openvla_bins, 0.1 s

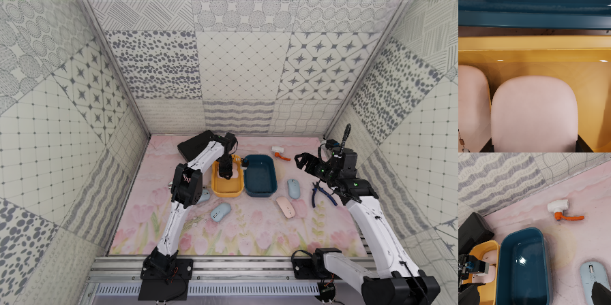R 315 38 760, -23 -28 93, 87 37 32, 93. L -6 110 977, 15 63 77, 0 77 -63, 56. Camera 883, 1 -63 -78

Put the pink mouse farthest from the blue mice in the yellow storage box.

128 128 128 128 128 128 255 128 130 130 128 128 128 141
